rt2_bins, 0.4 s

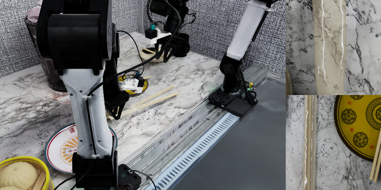R 232 -175 126, 3 41 -91, 100 -8 0, 33. L 170 114 55, -4 -9 -100, -99 12 2, 14. Camera -282 464 516, 57 -60 -57, -72 -69 0

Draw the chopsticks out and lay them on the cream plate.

0 130 141 127 129 127 132 162 155 176 139 122 138 148 234
